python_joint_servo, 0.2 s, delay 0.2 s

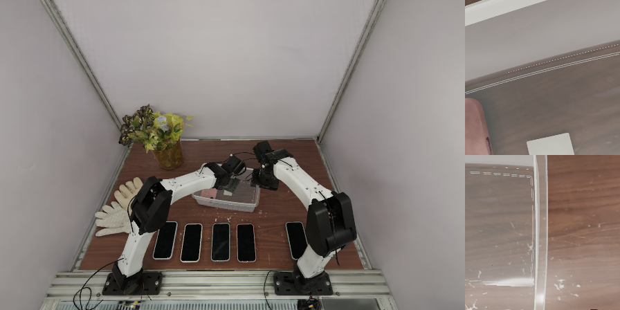R joints 20 95 79 -59 1 30, 335 -181 141, 24 7 -97, -15 -98 -10, 51. L joints -47 127 101 -41 -16 -17, 392 -39 70, 46 -9 -88, -42 -90 -12, 0. Camera -132 -70 871, 66 1 -75, 0 -100 -2
right.servo_j([0.355, 1.663, 1.379, -1.033, 0.023, 0.525])
right.gripper.move(0.051)
left.servo_j([-0.823, 2.209, 1.761, -0.708, -0.271, -0.299])
left.gripper.move(0.000)

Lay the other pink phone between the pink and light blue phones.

right.servo_j([0.363, 1.685, 1.406, -1.040, 0.022, 0.554])
right.gripper.move(0.050)
